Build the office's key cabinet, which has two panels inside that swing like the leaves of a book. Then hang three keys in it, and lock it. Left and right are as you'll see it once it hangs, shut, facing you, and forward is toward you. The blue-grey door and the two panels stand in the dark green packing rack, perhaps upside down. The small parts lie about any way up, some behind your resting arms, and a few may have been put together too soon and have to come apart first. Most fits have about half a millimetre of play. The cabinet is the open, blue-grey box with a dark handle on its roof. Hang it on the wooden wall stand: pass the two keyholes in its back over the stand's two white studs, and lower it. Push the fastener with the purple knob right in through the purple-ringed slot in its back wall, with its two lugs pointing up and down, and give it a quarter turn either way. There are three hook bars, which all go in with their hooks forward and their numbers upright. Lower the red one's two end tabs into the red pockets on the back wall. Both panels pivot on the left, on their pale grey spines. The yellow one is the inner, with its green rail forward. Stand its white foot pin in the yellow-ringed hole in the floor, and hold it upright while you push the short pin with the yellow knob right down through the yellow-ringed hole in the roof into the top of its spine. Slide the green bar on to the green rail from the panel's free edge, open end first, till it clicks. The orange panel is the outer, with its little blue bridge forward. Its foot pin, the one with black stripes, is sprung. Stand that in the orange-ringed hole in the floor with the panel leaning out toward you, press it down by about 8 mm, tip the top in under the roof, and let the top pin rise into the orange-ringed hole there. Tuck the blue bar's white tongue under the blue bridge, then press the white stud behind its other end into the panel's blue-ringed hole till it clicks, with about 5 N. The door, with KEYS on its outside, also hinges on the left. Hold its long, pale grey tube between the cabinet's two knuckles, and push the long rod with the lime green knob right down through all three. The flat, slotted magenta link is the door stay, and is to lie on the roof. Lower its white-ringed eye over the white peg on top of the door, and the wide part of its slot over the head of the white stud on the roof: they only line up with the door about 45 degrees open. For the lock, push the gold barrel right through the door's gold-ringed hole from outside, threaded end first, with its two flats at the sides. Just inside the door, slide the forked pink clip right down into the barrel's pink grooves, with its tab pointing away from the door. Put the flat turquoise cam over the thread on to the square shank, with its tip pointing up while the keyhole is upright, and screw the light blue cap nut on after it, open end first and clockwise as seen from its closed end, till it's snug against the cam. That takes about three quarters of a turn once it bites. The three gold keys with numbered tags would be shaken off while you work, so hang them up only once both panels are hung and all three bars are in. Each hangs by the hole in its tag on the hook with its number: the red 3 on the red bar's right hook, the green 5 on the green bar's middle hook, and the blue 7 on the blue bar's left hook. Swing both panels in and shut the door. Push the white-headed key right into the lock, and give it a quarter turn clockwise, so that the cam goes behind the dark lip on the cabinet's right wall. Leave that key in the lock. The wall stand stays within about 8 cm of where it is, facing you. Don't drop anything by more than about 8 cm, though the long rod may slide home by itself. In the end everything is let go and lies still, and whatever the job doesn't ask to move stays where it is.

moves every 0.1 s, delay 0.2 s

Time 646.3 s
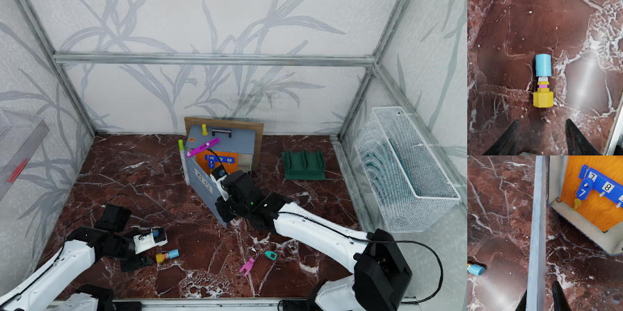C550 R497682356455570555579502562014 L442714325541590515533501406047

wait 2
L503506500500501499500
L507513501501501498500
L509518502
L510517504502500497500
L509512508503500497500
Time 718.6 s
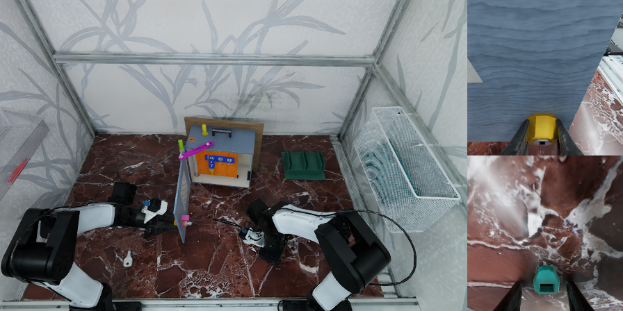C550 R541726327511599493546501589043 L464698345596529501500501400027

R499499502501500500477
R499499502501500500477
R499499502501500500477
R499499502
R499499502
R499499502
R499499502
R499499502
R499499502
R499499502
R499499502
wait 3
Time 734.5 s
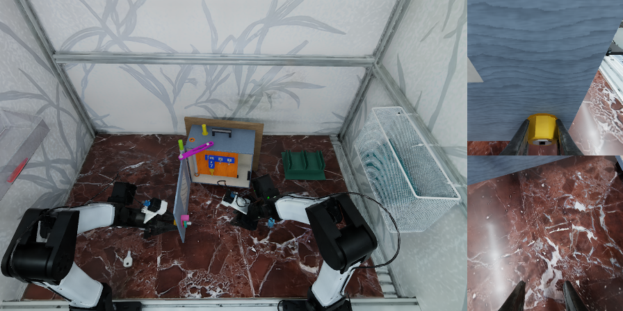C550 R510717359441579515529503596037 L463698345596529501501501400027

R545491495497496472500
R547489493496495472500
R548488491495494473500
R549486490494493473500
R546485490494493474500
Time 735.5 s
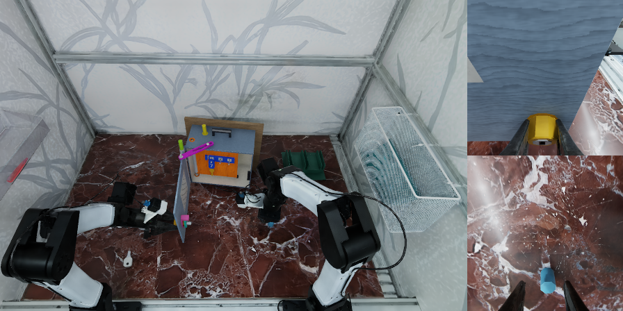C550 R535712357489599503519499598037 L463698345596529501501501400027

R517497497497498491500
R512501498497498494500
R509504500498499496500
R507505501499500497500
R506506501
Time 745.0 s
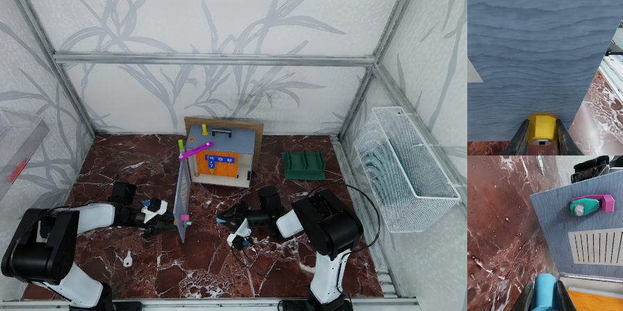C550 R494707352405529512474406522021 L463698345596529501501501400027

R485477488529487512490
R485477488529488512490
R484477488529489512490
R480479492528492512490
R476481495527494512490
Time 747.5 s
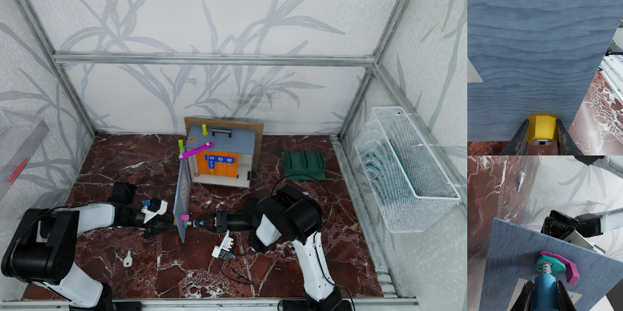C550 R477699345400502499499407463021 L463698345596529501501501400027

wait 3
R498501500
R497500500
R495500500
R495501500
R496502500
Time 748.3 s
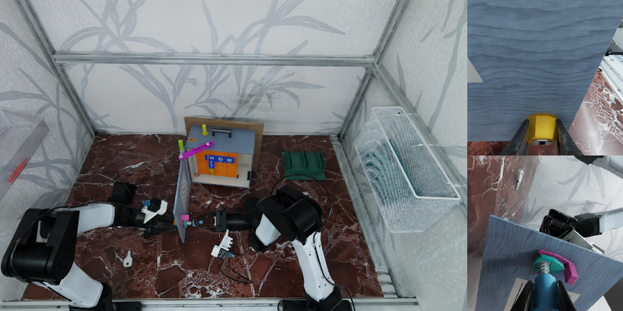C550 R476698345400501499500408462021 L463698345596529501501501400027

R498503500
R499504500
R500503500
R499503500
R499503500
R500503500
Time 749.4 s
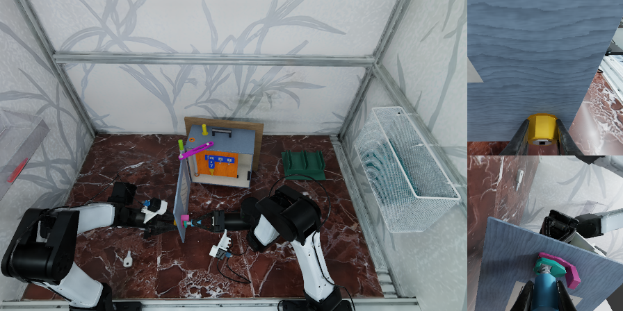C550 R475699345400501499499407463021 L463698345596529501501501400027

R500501500500499499490
R499502500
R498502500
R497501500
R496500500
R496500499
R495500498
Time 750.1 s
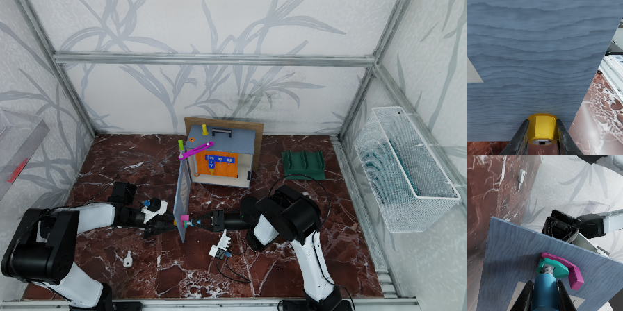C550 R474700346400502499499407463021 L463698345596529501501501400027

R495500499
R493500499
R492500499
R493500498
R493500498
R494500498
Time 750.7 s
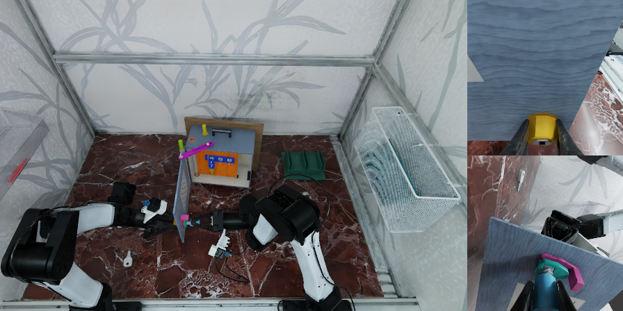C550 R474700346400502498499407462021 L463698345596529501501501400027

R494500498
R494500498
R494500498
R494499498
R494500498
R493499497
R492498496
R491498496
R491497495
R491497495
R490497495
R489497496
R489497496
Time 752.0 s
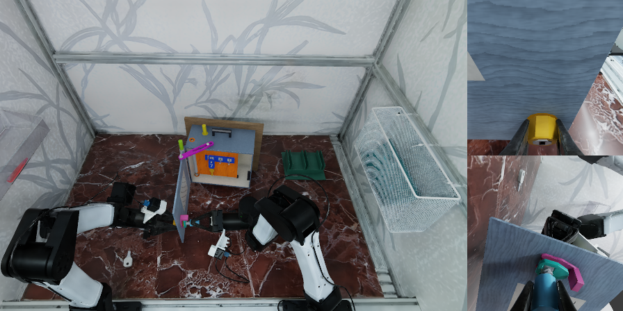C550 R474700346400502498498407463021 L463699345596529501501500400027

R488497496 L502499500
R488497496 L502499500
R488497496 L502499500
R488496496 L503499500502502500490
R489496496 L503499500502502500490
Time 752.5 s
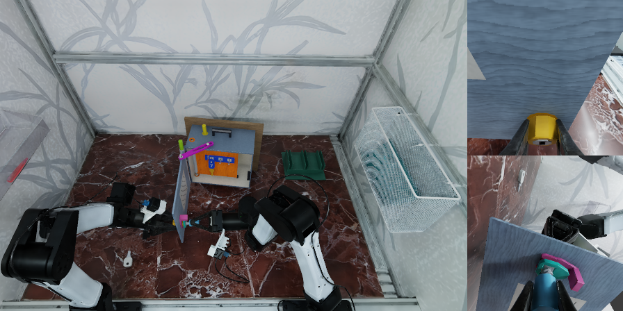C550 R473700346400503498498407463021 L462699345596529502502499400027

R489496496 L503499500502502500490
R489496496 L503499500
R489496496 L503499500
R489496496 L504499500
R489496496 L504499500
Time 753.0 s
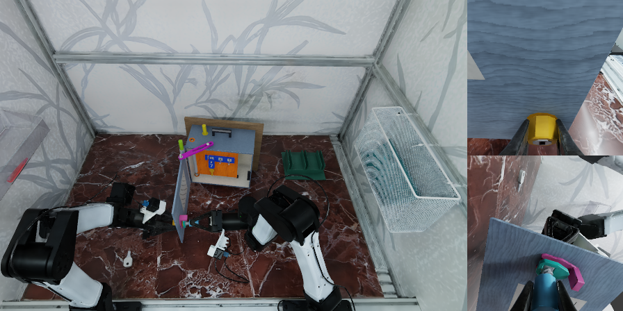C550 R473700346400503498498407463021 L462699345596529502502500400027

R491496496 L504499500
R493497497 L504499500
R496497497 L504499500
R498497497 L504499500
R500498497 L504499500
R502498498 L504499500
R504499498 L504499500
R506499498 L504499500
R505499498 L503499500
R504499498
R503499498
R502499498
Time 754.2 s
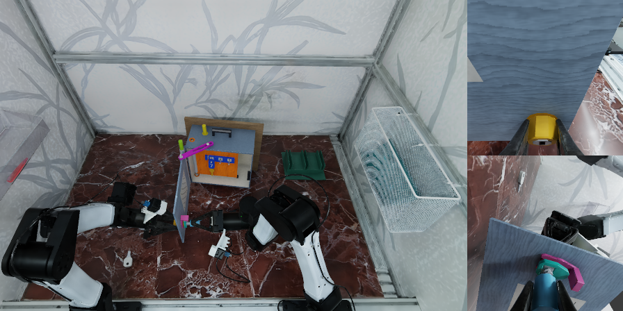C550 R474700346400502498499407463021 L463699345596529501500501400027

R502499498
R502499498
R502499499
R501500499
R501500499
hold
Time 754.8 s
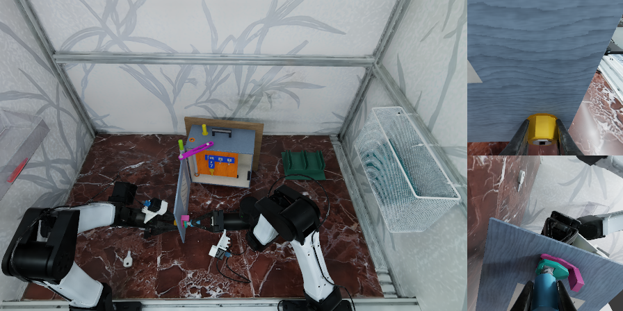C550 R474700346400502498499407462021 L464698345596529500500501400027

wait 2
R501498499
R502497499
R501497499
R501497500
R500496500
R500496501
R500496500
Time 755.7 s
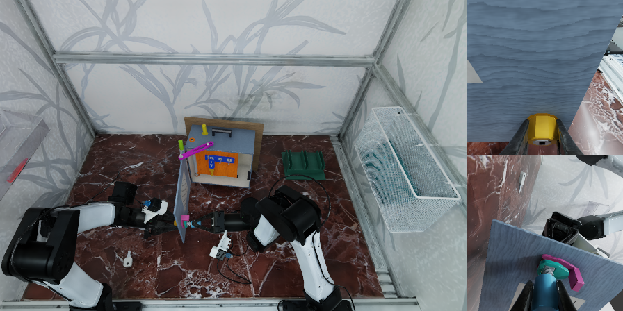C550 R475700345400503498498407463021 L464698345596529500500501400027

R500496500
R499496500
R499496500
R500496500
R500496500
R500497500
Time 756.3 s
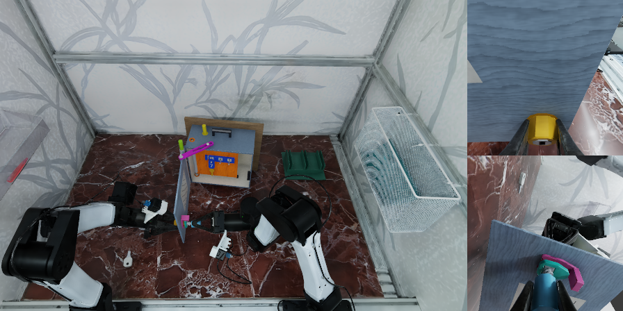C550 R475700345400503498498407464021 L464698345596529500500501400027

R499498500
hold
hold
R499498502
R499497502
R499498502
R499498502
R499498502
R499498501
R499498501
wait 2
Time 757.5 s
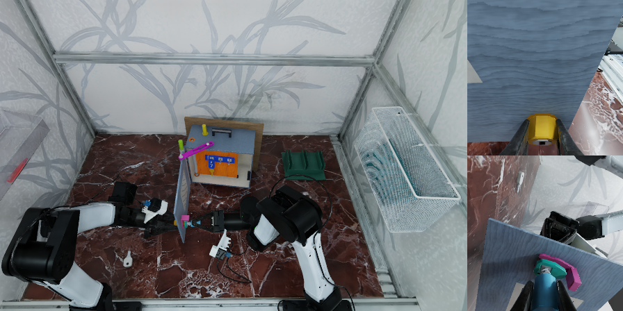C550 R475699345400502498499407463021 L464698345596529500500501400027

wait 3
R498500499
R496500497
R496500498
R496500499
R495500499
R495501499
R494500499
R494500500
R494500500
R494500499
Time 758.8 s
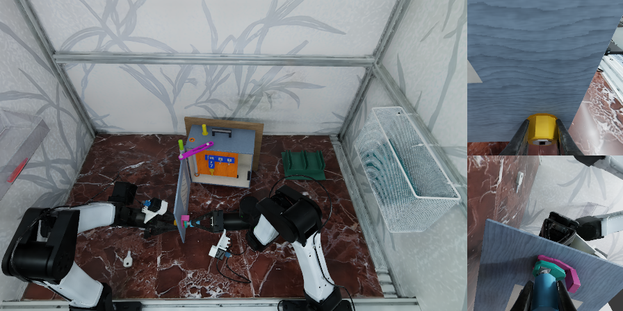C550 R474699345400502497499407463021 L464698345596529500500501400027

R494500499
R494500499
R495500499
R496500499
R497500499
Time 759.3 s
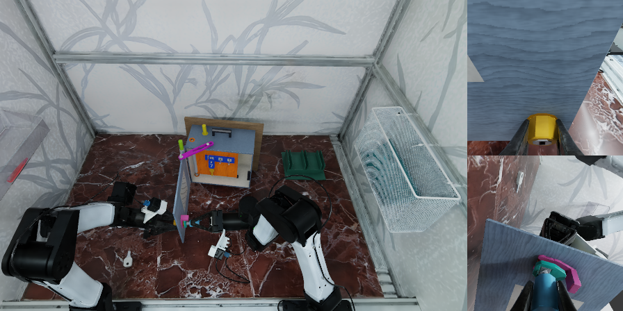C550 R474699345400503498498407463021 L463698345596529501501500400027

hold
R499500498
R498500499
R498500499
R498500499479499500490
R498500499457499499490
R498500499439499498490
R498500499430499497490
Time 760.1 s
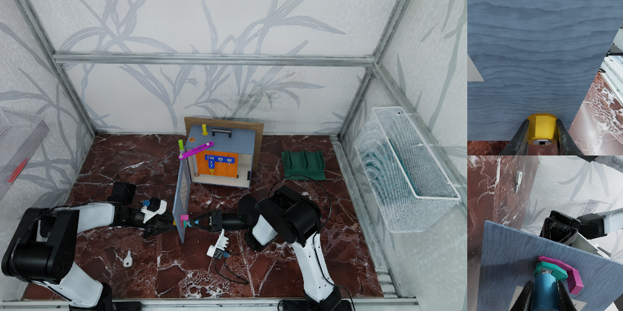C550 R473699345400503498497403476021 L463698345596529501501500400027

R498500499425499497490
R498499499422500497490
R499499499421500497490
R499499499420500497490
R499499499420500497490
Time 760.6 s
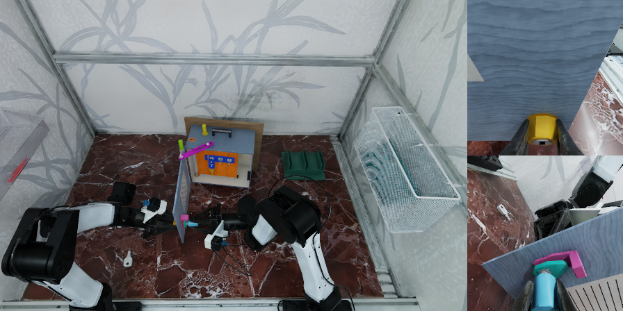C550 R473699345400504497495419559021 L463698345596529501501500400027

R500499499420500497490
R500498500420500497490
R500498500420500497490
R500498500420500497490
R500498500420500497490
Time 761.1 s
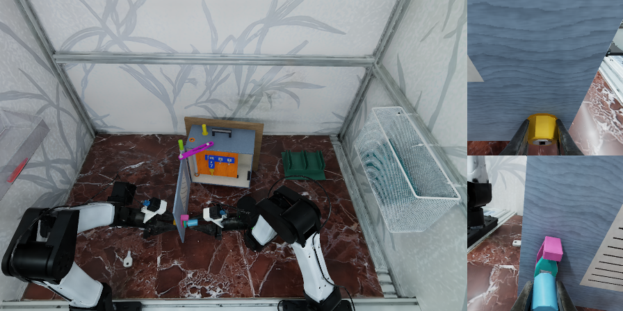C550 R472699345400503495495501600021 L463698345596529501500500400027

R500498500420500497490
R500498501420500497490
R501498501420500497490
R501498501421500497490
R501498501421500497490
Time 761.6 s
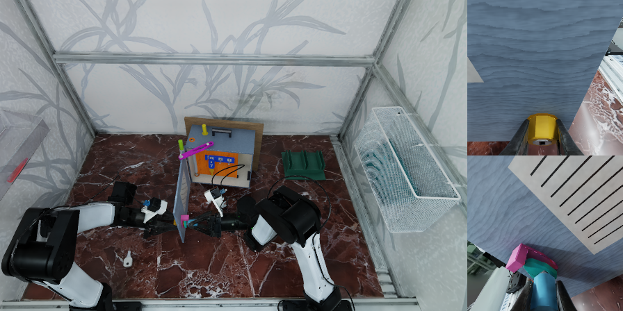C550 R472700345400502495498583556021 L463698345596529500500501400027

R501498502421500497490
R501499502432500497490
R501499502445500498490
R502499502465500499490
R502499502480500500490
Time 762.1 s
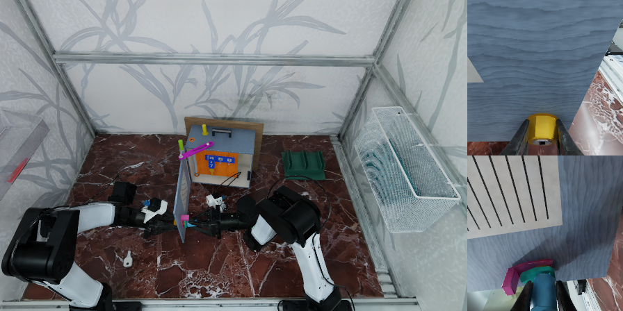C550 R472699345400500495502596473021 L463698345596529500500501400027

R502499502490500500490
R502500502496500501490
R502500502
R502500502
R502499502
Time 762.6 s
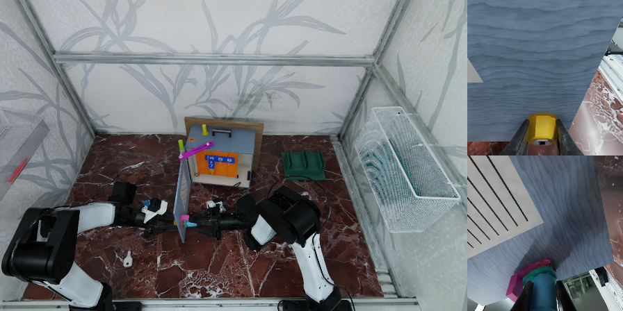C550 R472699345400500496502590456021 L463698345596529500500501400027

R502499502
R502499502
R502500502
hold
hold
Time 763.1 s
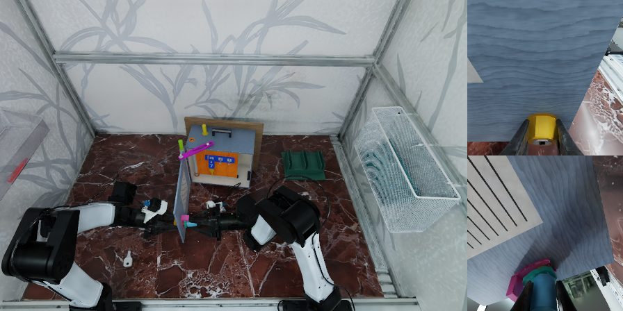C550 R472699345400500496502590456021 L463698345596529500500501400027

hold
hold
R500499500500500500515
R500499501500500500515
R500499501522500501513
R501504499542500500500
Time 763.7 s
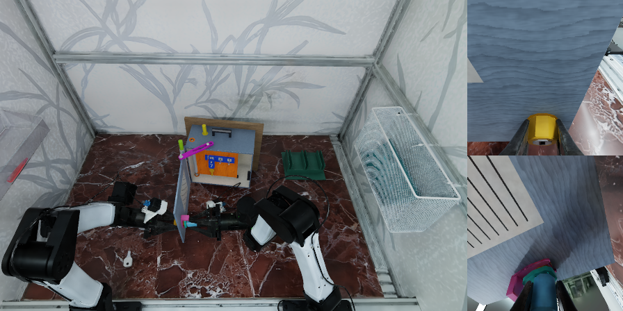C550 R472698345400498496500591458034 L464698345596529500500501400027

R502506499559501501500
R502505500568501501500
R502506500572502501500
R502506501574502501500
R502506501575502501500
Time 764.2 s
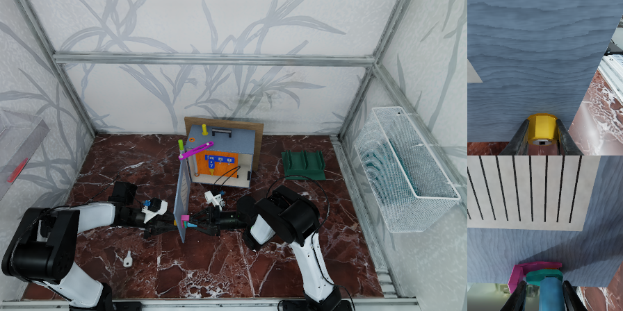C550 R471698345400498493496597522034 L464698345596529500500501400027

R502505500575502501500
R502505500576502501500
R502505500576502501500
R502506500575502501500
R502506500575502501500
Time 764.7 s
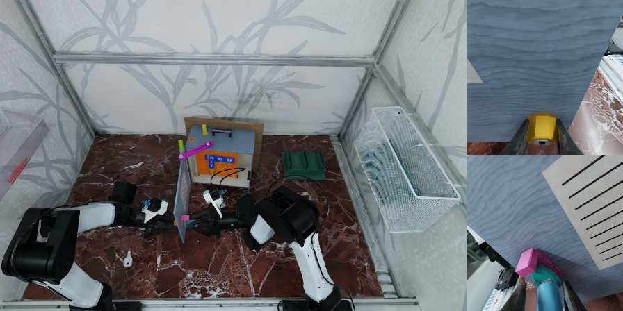C550 R471697345400499492493538592034 L464698345596529500500501400027

R502505500575503501500
R502505500575503501500
R502506500575503501500
R502506500574503501500
R502506500558503500500
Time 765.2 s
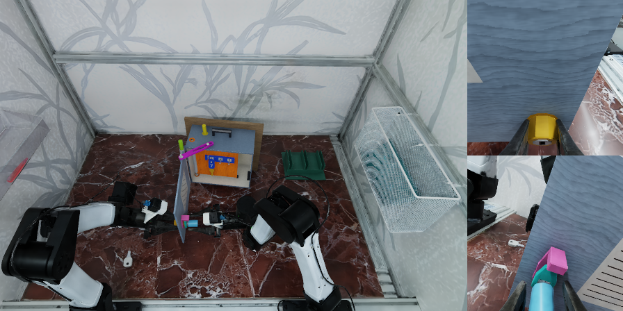C550 R471697345400501493494446584034 L464698345596529500500501400027

R502506500542503499500
R502507500524502498500
R502507500511502498500
R502507500503502497500
R502506500499502497500
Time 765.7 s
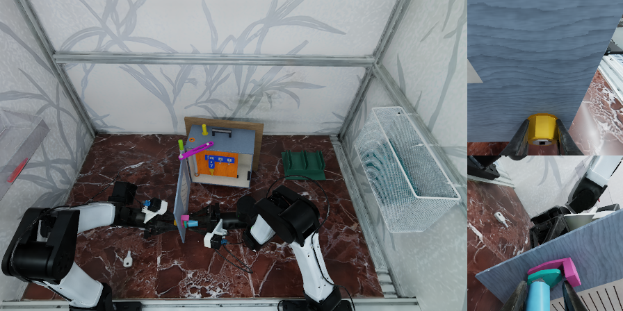C550 R471697344400501494497410543034 L464698345596529500500501400027

R502506500498503497500
R502506500497503497500
R502506501496502497500
R502505500496502497500
R501503500497501498500
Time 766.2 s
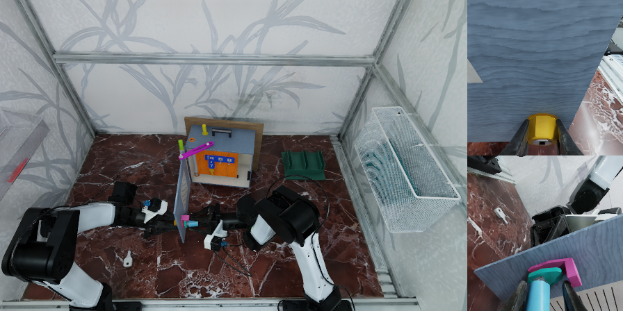C550 R472698345400502495497409540034 L464698345596529500500501400027

R500502499
hold
hold
hold
hold
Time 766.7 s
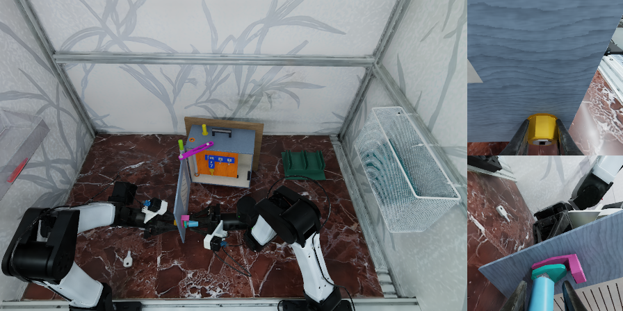C550 R472699345400503497496410543034 L464698345596529500500501400027

hold
R501501500501500501500
R501502501502501503500
R501502501524501503500
R501503500545501503500
R501507500561502502500
R500507500570502502500
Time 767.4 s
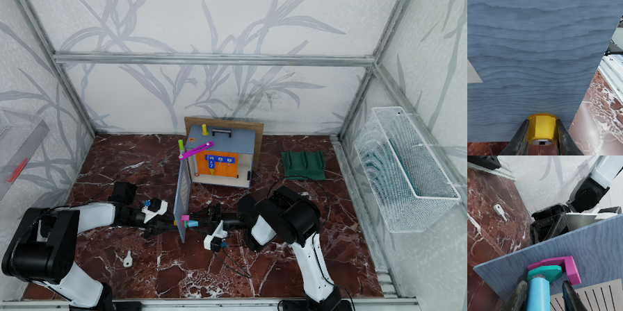C550 R472698345400501497498404528034 L464698345596529500500501400027

R500507501553502501500
R500507501534501501500
R501507501518501500500
R500507500509501500500
R500507500505500500500
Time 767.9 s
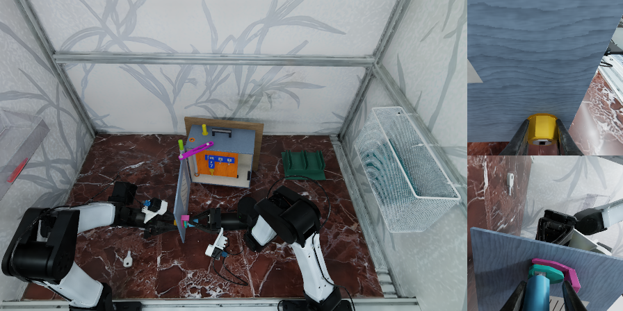C550 R472698345400501499499404472034 L464698345596529500500501400027

R500507500503500500500
R501507500
R500505500
hold
hold
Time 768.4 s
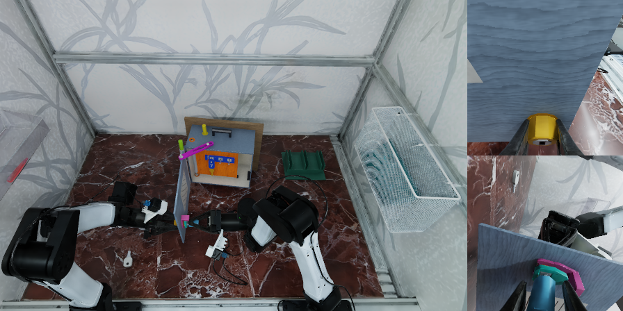C550 R472699345400501499499405467034 L464698345596529500500501400027

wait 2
R501499500
R503498501
R502498500
R502498501
R502498500
R502498500
R502498500
R502499500
R502499500
R501498499
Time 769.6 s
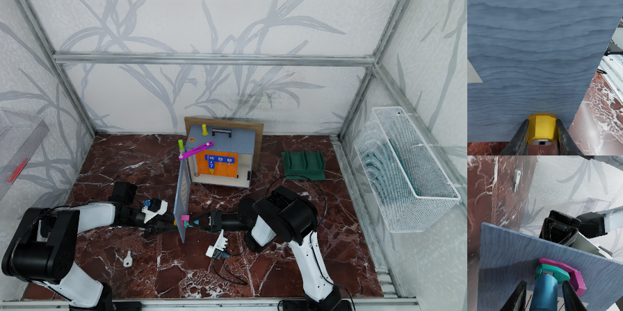C550 R473699346400501500499406467034 L464698345596529500500501400027

R501498499
R500498499
R500498499
R500498500
R500498500
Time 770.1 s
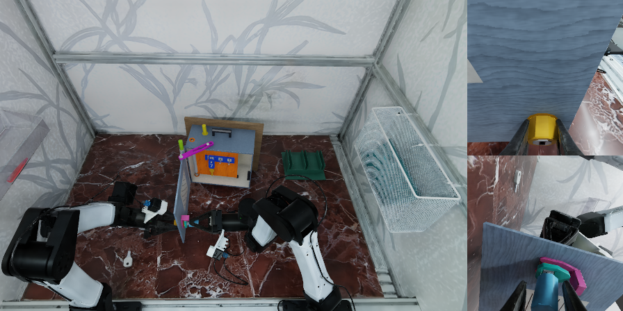C550 R473699345400501499499405468034 L464698345596529500500501400027

R500498500
R500498500
R500498500
R500499500500500500465
R500500500500500500465
R500500500500500500480
R499500500500500500480
R500500500500500500480
hold
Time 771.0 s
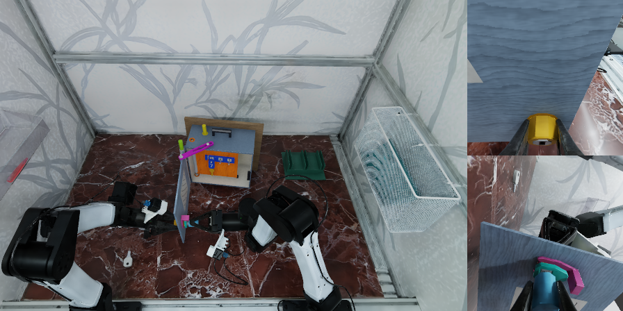C550 R473699345400501499499405468021 L464698345596529500500501400027

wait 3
R497500500
R495500500
R495500500478500499490
R496500502457500499490
R497500502439500498490
R497499502430499498490
R497499502425499498490
R497499502423499499490
R497499502422500499490
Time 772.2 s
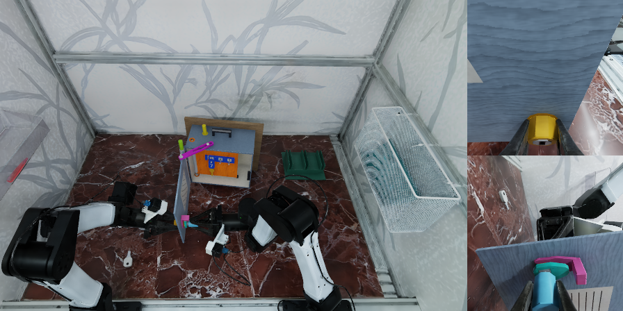C550 R473699345400502498497405532021 L464698345596529500500501400027

R497498502422500499490
R497498502422500499490
R498498503422500499490
R498497503422500499490
R498497503421500499490
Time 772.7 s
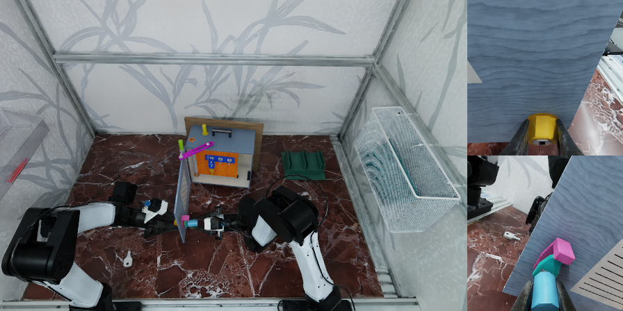C550 R473700345400502496496470595021 L464698345596529500500501400027

R497497502434500500490
R498497502447500500490
R498497503457500500490
R498497503463501500490
R498497503466501500490
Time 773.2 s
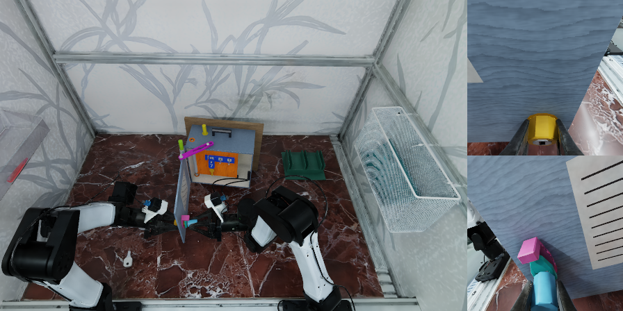C550 R472700345400500495496546589021 L464698345596529500500501400027

R498497503467501500490
R498498503468501500490
R498498504468501500490
R498498504468501500490
R498498504468501500490
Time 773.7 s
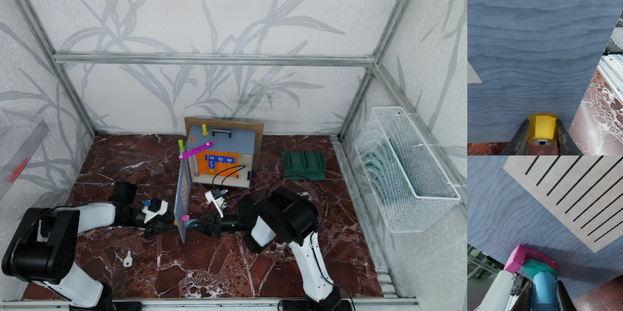C550 R472700344400500495497579562021 L464698345596529500499502400027

R499498504468501500490
R499498504468501500490
R499498504469501500490
R499498504469501500490
R499499504468501500490
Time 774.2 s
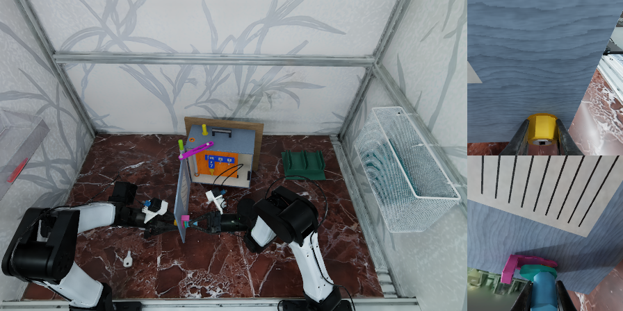C550 R472699344400499495498596526021 L464698345596529500499502400027

R499499504468501500490
R499499504468501500490
R499499504468501500490
R499499504468501500490
R499499504467501499490
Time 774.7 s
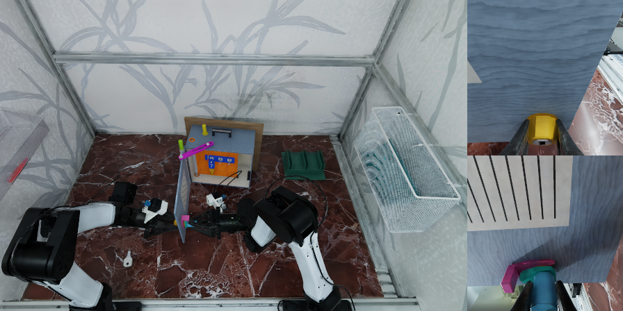C550 R472699344400498496499599488021 L464698345596529500500501400027

R500500504475501500490
R500500504482501500490
R500500504489501500490
R500500504493502500490
R500500505496502500490
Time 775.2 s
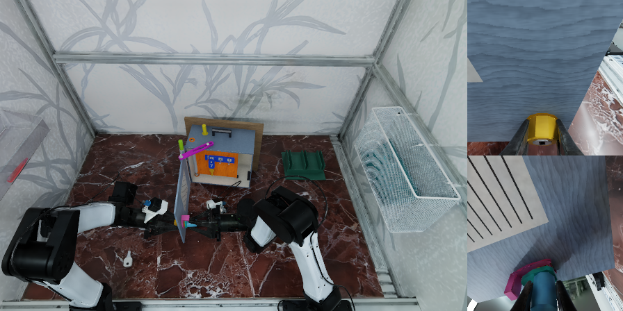C550 R472699344400498497500592461021 L464698345596530500500500400027

R500500505497502500490
R500500504
R500500504
R500500504
R500500504
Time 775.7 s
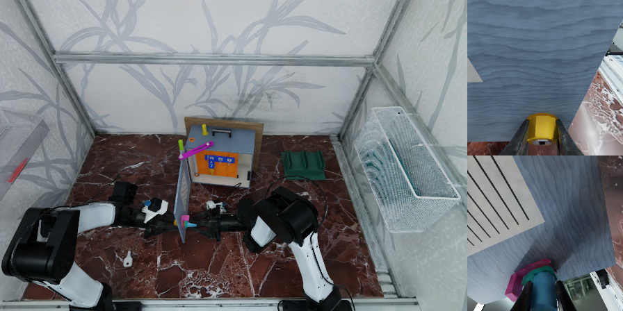C550 R472699344400498497500591458021 L464698345596530500500500400027

R500500503
R500500503
R500500503
R500500503
R500500503
R500500503
R500500503
R500500503
R500500503
R500500502500501500490
R500500502498501500490
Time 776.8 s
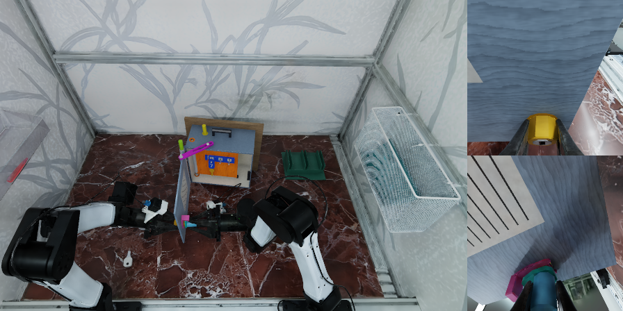C550 R472699345400498497500590457021 L464698345596530500500501400027

R500500502
R500500502496501500490
R500500502496501500490
R500500502497501500490
R500500502
R500500502
R500500502
hold
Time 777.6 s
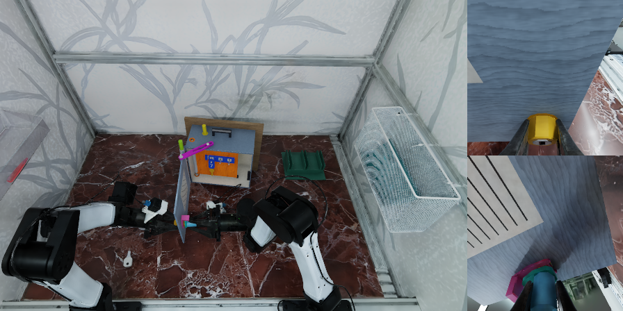C550 R472699345400498497500589455021 L464698345596530500500501400027

hold
hold
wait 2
R500500502500501500517
R500500502500501500517
R500500502500501500515
